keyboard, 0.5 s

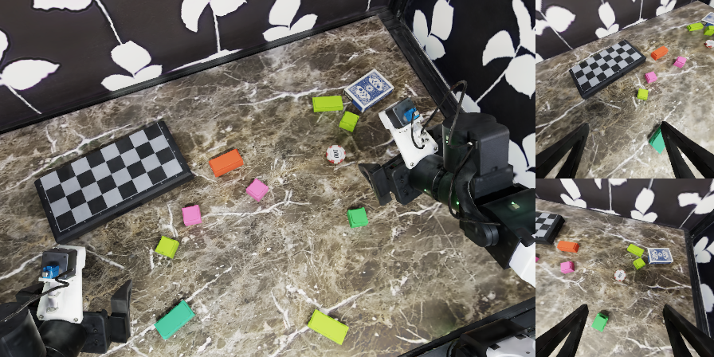R 191 594 293, -37 66 66, 84 -7 54, 93. L -260 595 81, 2 67 74, 99 6 -8, 93. Camera 759, -1 92 39, 100 1 0

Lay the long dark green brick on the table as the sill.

R> a8 r9 s7 k4 q5 l1 L> d20 r7 s3 k2 e3 l1
